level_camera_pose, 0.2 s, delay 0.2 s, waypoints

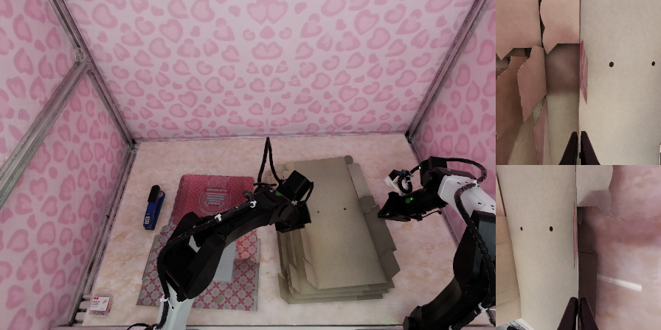R 366 805 443, -46 87 19, 89 46 1, 1. L 116 820 431, 39 89 22, 91 -41 6, 1. Camera 897, -4 78 63, 100 5 0
R591701361454587519589546501001 L529705358539589522591459506001

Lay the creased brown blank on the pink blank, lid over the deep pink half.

R586680361456587521589545503000 L522681357541588524590457505000
